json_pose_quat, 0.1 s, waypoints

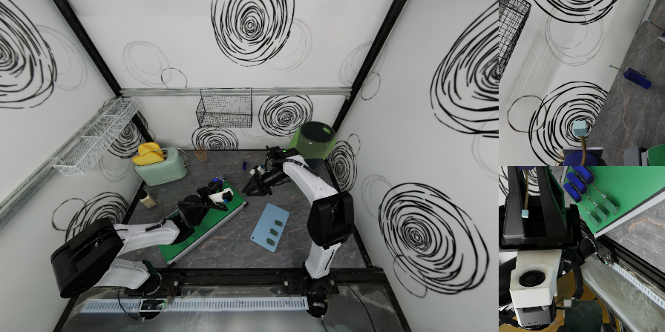R 281 -60 238, -27 83 -48, -23 -54 -81, 22. L 350 64 196, 92 -38 -10, -27 -42 -87, 19. Camera -55 -71 801, 64 0 -77, 0 -100 0
{"right": {"position": [0.281, -0.060, 0.238], "rotation": [0.479, -0.859, 0.034, 0.176], "gripper": 0.022}, "left": {"position": [0.350, 0.064, 0.196], "rotation": [0.221, -0.553, 0.493, -0.634], "gripper": 0.019}}

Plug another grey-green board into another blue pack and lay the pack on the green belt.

{"right": {"position": [0.281, -0.043, 0.263], "rotation": [0.531, -0.824, 0.059, 0.188], "gripper": 0.000}, "left": {"position": [0.341, 0.060, 0.211], "rotation": [0.239, -0.509, 0.515, -0.647], "gripper": 0.000}}
